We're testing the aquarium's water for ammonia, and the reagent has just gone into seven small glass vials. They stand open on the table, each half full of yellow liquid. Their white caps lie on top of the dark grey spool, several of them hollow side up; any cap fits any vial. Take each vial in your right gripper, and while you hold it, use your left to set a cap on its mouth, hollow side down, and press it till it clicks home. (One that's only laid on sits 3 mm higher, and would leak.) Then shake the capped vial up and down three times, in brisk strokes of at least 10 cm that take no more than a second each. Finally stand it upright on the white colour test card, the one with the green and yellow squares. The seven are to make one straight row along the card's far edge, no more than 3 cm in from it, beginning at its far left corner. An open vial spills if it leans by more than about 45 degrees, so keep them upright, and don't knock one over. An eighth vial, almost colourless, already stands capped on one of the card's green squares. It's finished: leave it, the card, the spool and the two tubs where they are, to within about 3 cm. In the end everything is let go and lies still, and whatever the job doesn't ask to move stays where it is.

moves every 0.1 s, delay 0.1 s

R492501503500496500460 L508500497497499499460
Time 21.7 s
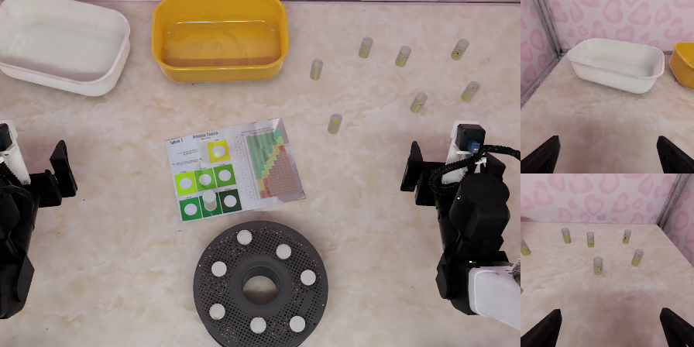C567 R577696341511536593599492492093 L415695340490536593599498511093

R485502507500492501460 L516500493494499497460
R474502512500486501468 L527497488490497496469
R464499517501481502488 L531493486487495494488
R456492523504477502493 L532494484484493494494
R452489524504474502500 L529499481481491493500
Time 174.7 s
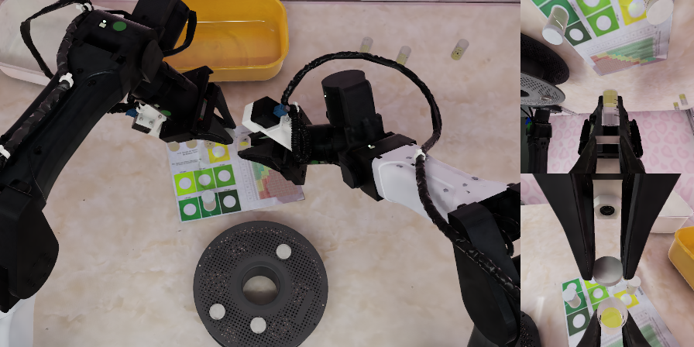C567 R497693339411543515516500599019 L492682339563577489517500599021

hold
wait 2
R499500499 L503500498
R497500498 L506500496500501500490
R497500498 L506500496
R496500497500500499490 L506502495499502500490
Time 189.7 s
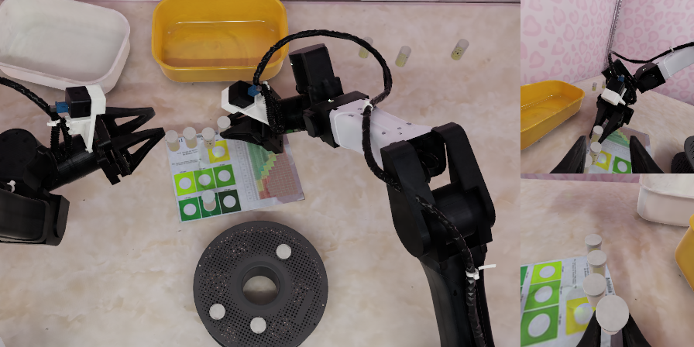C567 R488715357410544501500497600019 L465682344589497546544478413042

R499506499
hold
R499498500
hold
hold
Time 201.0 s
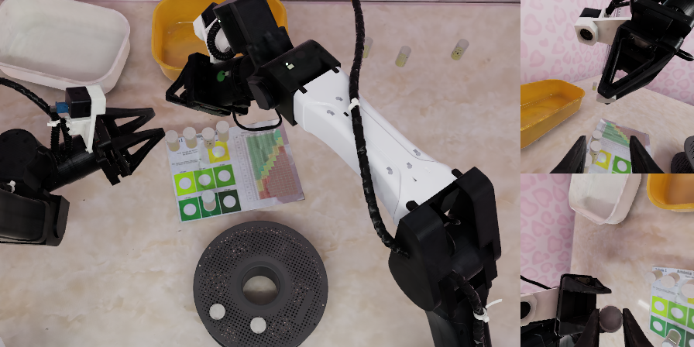C567 R472676351426565518568572518022 L465682344589497546544477413042

R499494498
R499494498
R499494499
R499494499
R499496499
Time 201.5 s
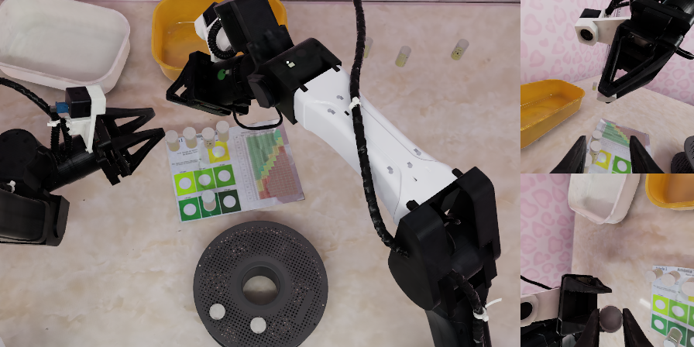C567 R472674351426565518567572516022 L465682344589497546544477413042

hold
hold
hold
hold
hold
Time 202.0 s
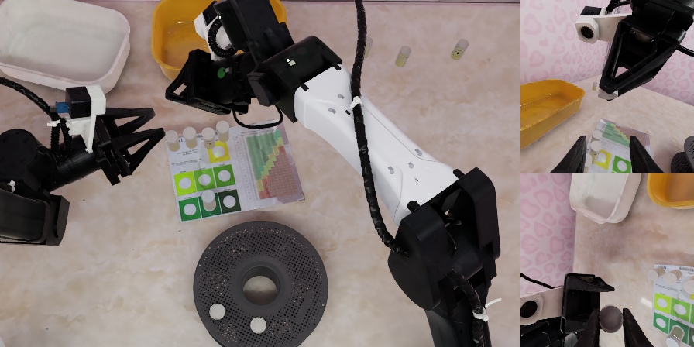C567 R472674351426565517567572515022 L465682344589497546544477413042

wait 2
L505496503500501500493
L510493506500501500493
L513489510
L515485513
L512484512
L509483511
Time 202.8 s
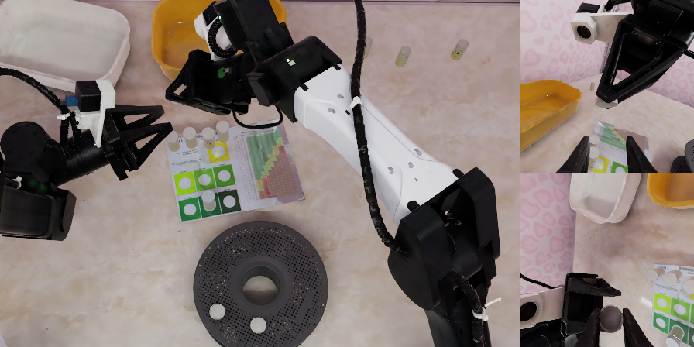C567 R472674351426565517567572515022 L469681346590498544543475413035

L507484510
L506484509
L506485508
L506485508503499500500
L505486506503499500500
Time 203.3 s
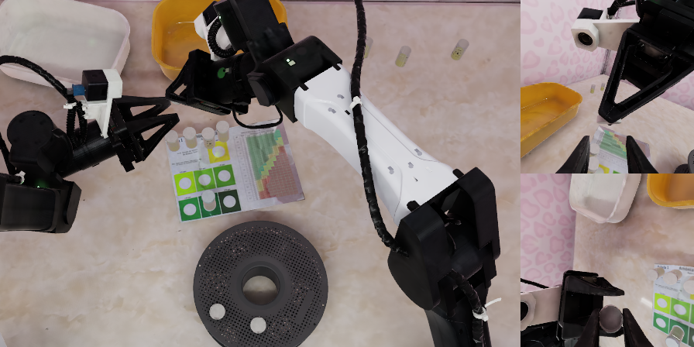C567 R472674351426565517567572515022 L471679348589498545543474414035

L503487505504499500500
L502487504504499500500
L502487504504500500500
L502487503504500500500
L502487503504500500500
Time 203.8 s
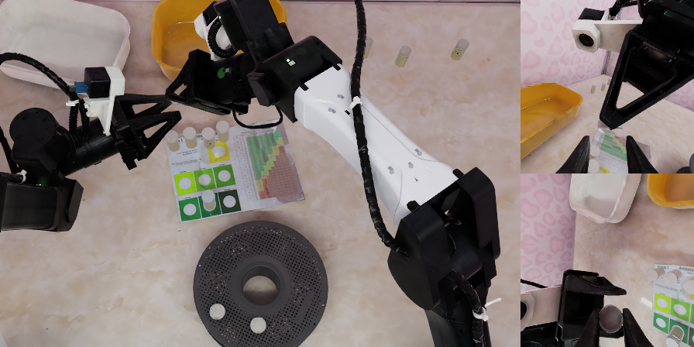C567 R472674351426565517567572515022 L472678349589498545544474414035

L502489502504500500500
L501493501
L500498501
hold
hold
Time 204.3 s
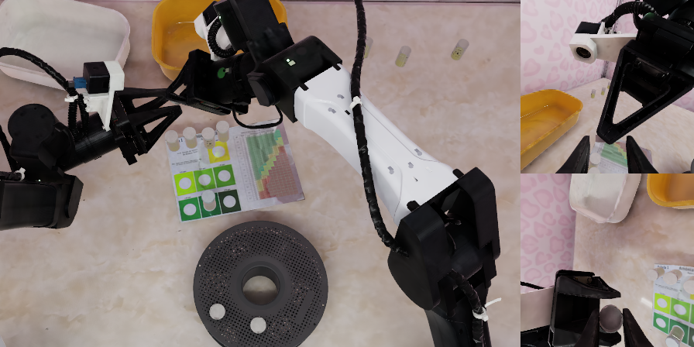C567 R472674351426565517567572515022 L472676349589497545543477413035

L500500501500500500465
L500500501500500500465
L500500501500500500479
L500500501500500500479
L500500501500500500479
hold
R500500500500500500517
R500500500500500500517
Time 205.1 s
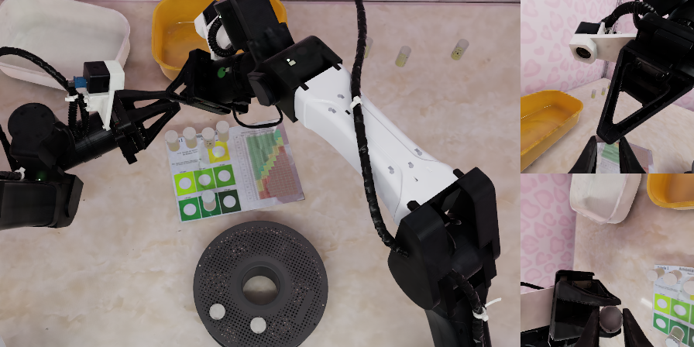C567 R472674351426565517567572515030 L472675350589497545543477413022

R501499501500500500515
hold
R507493503 L500502499
R512489504
R522483507 L495506497498499500490
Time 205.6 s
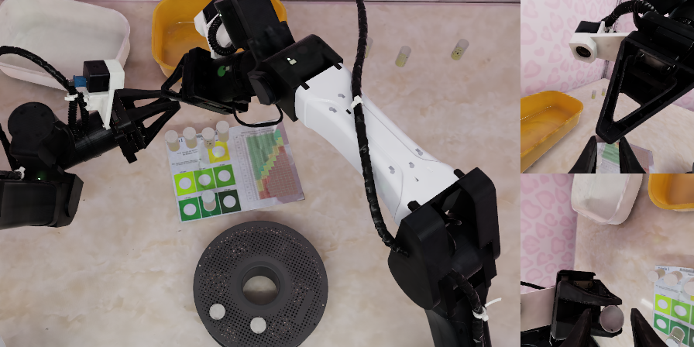C567 R474671353425564518566573516037 L472675350589496545543478413022

R529481509500500498500 L491510494
R536489509503500496500 L492511493491497499490
R539498508506500494500 L494510492485495498490
R542507506508500492500 L495507494479493498490
R543504505510500492500 L495504495476491497490
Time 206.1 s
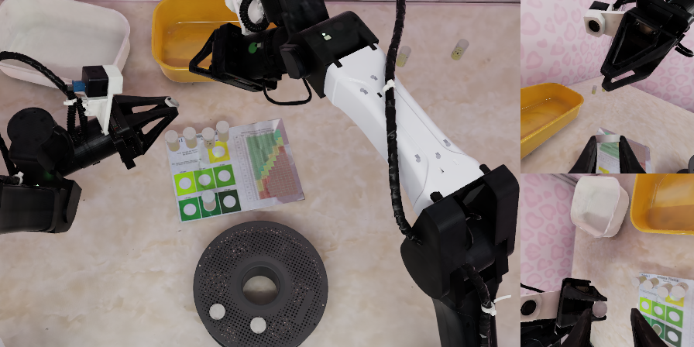C567 R486672359428566521570570517037 L471677348587500549546469417022

R543496508514501493500 L495506495473490497490
R542490512517501494500 L496514494469490497490
R542491514518501494500 L497518493467490497490
R541494515518501493500 L497519492467489497490
R541497515518501493500 L497518491467489497490
